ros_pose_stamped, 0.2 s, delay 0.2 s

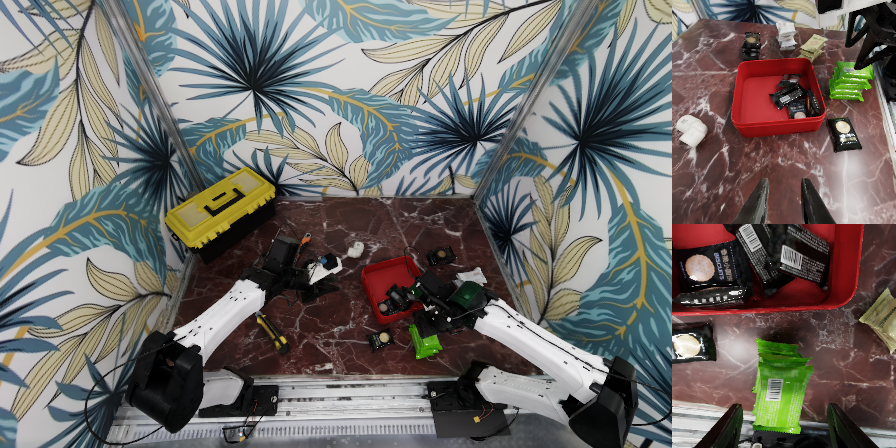R 157 -210 119, 20 -5 -98, 24 -97 10, 59. L 251 53 174, 13 -84 -53, -99 -16 1, 22. Camera -109 70 895, 62 -3 -78, -2 -100 2
right_pose: {position: {x: 0.1572, y: -0.2105, z: 0.1191}, orientation: {x: 0.987, y: 0.126, z: 0.095, w: 0.038}}
right_gripper: {position: 0.0593}
left_pose: {position: {x: 0.2508, y: 0.0532, z: 0.1743}, orientation: {x: 0.670, y: -0.565, z: 0.363, w: 0.317}}
left_gripper: {position: 0.0221}

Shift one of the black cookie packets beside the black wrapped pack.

right_pose: {position: {x: 0.1958, y: -0.2060, z: 0.1221}, orientation: {x: 0.943, y: 0.321, z: 0.087, w: -0.004}}
right_gripper: {position: 0.0603}
left_pose: {position: {x: 0.2507, y: 0.0533, z: 0.1742}, orientation: {x: 0.670, y: -0.565, z: 0.363, w: 0.317}}
left_gripper: {position: 0.0223}
